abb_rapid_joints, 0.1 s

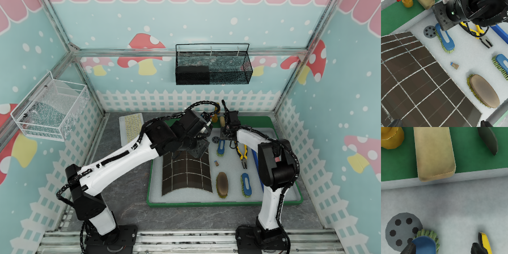R joints 15 113 78 -20 10 15, 489 -212 83, 58 -5 -81, -8 -100 1, 49. L joints -56 97 106 -59 -10 -12, 274 -37 299, 50 -40 -77, -63 -78 0, 64. Camera -126 -7 878, 64 0 -77, 2 -100 2
T_ROB_R: MoveAbsJ [15.0,113.5,78.1,-19.8,10.4,14.9], vmax, fine, tool0;
T_ROB_R: g_MoveTo 48.9;
T_ROB_L: MoveAbsJ [-56.1,97.1,105.6,-59.4,-10.4,-11.9], vmax, fine, tool0;
T_ROB_L: g_MoveTo 64.5;

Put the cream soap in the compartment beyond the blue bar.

T_ROB_R: MoveAbsJ [13.4,111.8,77.2,-11.4,7.4,8.9], vmax, fine, tool0;
T_ROB_R: g_MoveTo 49.6;
T_ROB_L: g_MoveTo 64.4;
